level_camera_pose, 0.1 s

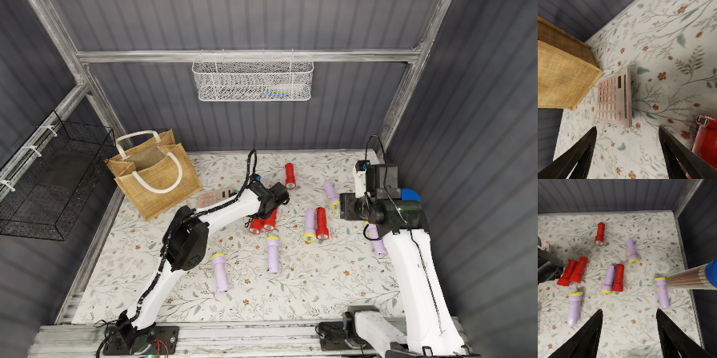R 232 607 407, -1 78 63, 100 0 1, 62. L -121 801 538, -54 64 55, 81 58 11, 76. Camera 872, -1 77 64, 100 1 0
R558652352499578563600500501062 L470700385446564555581558511076

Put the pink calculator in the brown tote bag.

R558652352499578562600500501062 L468701384443561555577562511077
